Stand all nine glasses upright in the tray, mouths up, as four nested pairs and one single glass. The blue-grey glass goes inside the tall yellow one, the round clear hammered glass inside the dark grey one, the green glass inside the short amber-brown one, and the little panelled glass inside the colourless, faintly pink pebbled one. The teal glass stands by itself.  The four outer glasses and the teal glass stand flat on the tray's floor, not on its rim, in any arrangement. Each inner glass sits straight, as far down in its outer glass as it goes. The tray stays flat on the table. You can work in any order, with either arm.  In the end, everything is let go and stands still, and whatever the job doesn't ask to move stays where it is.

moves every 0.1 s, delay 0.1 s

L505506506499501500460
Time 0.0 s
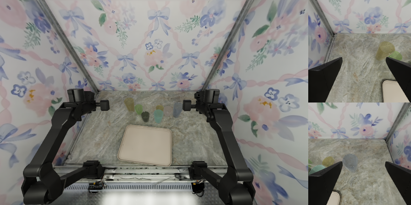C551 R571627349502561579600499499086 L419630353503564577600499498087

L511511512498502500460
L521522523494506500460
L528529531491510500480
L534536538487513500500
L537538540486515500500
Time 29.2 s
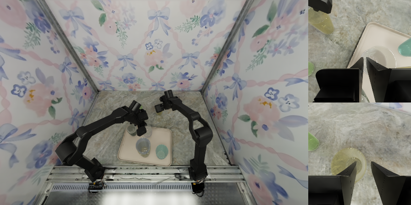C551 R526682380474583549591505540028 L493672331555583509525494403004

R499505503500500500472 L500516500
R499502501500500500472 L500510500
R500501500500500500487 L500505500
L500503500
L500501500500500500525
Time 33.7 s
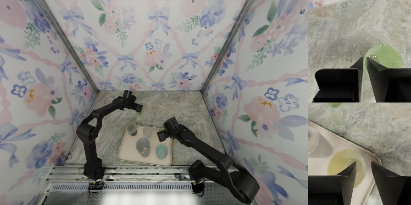C551 R529683324474584548592508537029 L467684384530582549590494456005

R500492499 L501492498
R500481500 L502481497
R516474503500503500500 L516473483500504500496
R532474506501506499500 L530469470500507500496
R547472509501512498500 L542472459500512500496
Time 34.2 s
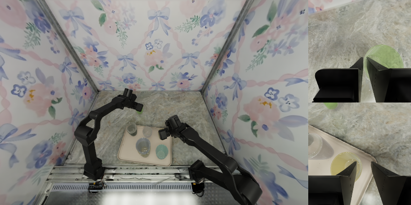C551 R534676325476584549594507534028 L471676379531582548588494454005

R554471510501516498500 L546475454499514500496
R560470511501520497500 L548477452499517499496
R560471510501522497500 L548479451499519499496
R560471510501521497500 L548479451500519499496
R559471510502520497500 L548480451500519500496
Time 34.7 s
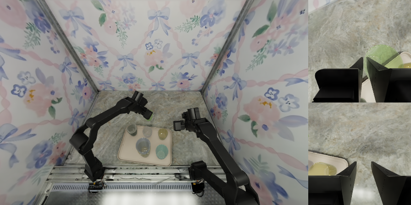C551 R561661330496584554600503504028 L494664356543583536573492432005

R551475509501516497500 L549482450499518500496
R543480508501512498500 L549484450499517499496
R530486506501507499500 L543489457499513499496
R521490504500504499500 L537495463499510500496
R509495502 L523504476500506500496
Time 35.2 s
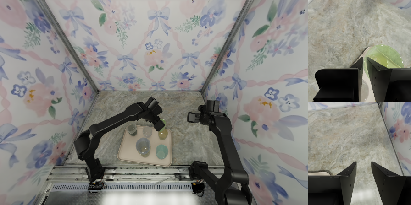C551 R583651333511583555598500481028 L517657332551583521550491414005

R503498501 L513511487
L504509497
L501502500
hold
hold
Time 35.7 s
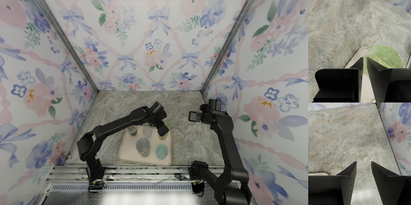C551 R585650333512583554598499480028 L521660327552583520547491412005

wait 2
L499504500
L498509500
L499517500
L500523500
L500525500
L500524500
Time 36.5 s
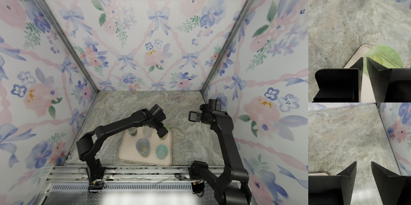C551 R585650333512583554598499480028 L521667327552583520548491412005

L500518500
L500512500
L500506500
L500502500
L500503500499501500524
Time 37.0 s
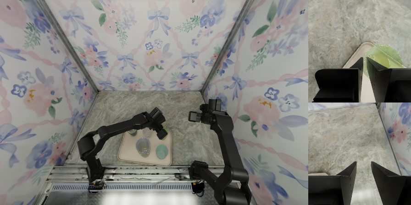C551 R585650333512583554598499480028 L521673327552583520548491412005

L500502500500501500524
L500492499500500500520
L499481500
L489466494
L479459489500499500500
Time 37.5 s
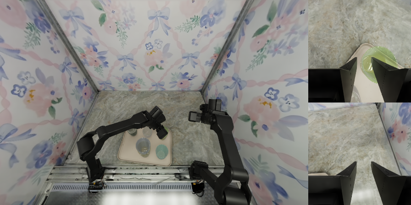C551 R585650333512583554598499480028 L520669327552583519547491412028

L463460482501497501500
L452465476501495501500
L445473473502494501500
L444477473502494501500
L443481472502493501500
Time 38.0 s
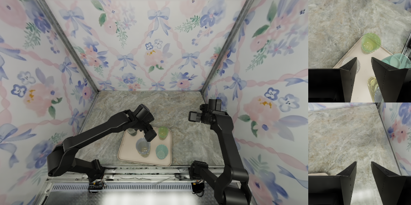C551 R585650333512583554598499480028 L499651317550583525553494415028

L442483471502493501500
L441485471502493501500
L441486470502494502500
L449490474502495501500
L457494479501496501500
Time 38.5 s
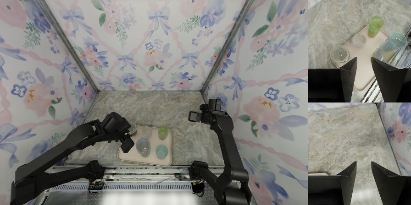C551 R585650333512583554598499480028 L470642303545583534562498422028

L471502486
L481506490
L492506495
L497502499
hold
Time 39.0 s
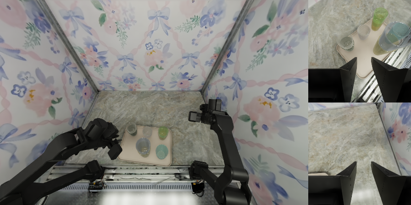C551 R585650333512583554598499480028 L459642297543583536565499424028

hold
hold
hold
hold
hold
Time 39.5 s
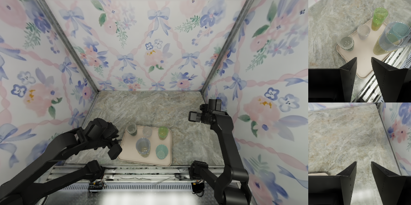C551 R585650333512583554598499480028 L459642298543583536565499424028

hold
hold
hold
hold
hold
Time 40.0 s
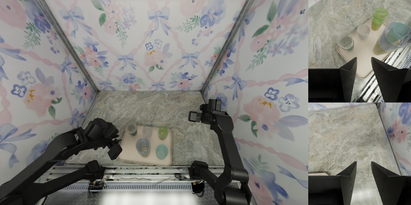C551 R585650333512583554598499480028 L459642298543583536565499424028

hold
hold
hold
hold
hold
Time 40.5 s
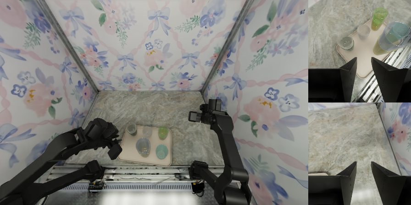C551 R585650333512583554598499480028 L459642298544583536565499424028

done
